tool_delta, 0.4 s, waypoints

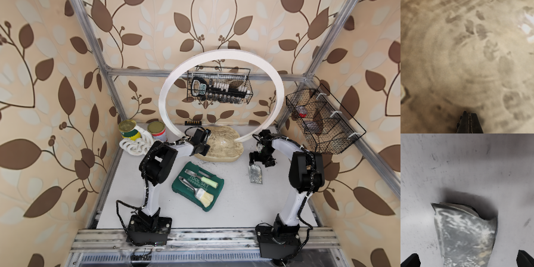R 383 850 506, -3 100 0, 100 3 -9, 90. L 61 835 612, 36 76 55, 84 -1 -54, 0. Camera 909, 3 75 66, 100 -4 0

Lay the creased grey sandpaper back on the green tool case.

R504497538500502504501 L495499501502496500500
